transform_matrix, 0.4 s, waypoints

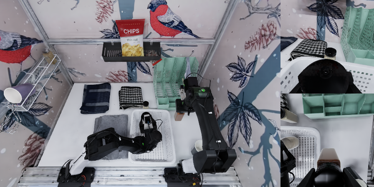R 294 -300 250, 31 1 -95, 1 -100 -1, 43. L 304 -103 128, 99 12 -6, 13 -99 7, 54. Camera -121 -63 896, 63 0 -77, 0 -100 0
right matrix: 0.951 0.007 0.310 0.294 0.005 -1.000 0.008 -0.300 0.310 -0.006 -0.951 0.250; gripper: 0.043
left matrix: 0.054 0.128 0.990 0.304 0.078 -0.989 0.123 -0.103 0.996 0.070 -0.063 0.128; gripper: 0.054

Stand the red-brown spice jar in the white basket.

right matrix: 0.949 0.003 0.314 0.294 0.004 -1.000 0.000 -0.300 0.314 0.001 -0.949 0.251; gripper: 0.037
left matrix: 0.071 0.144 0.987 0.299 -0.007 -0.989 0.145 -0.092 0.997 -0.017 -0.070 0.111; gripper: 0.048
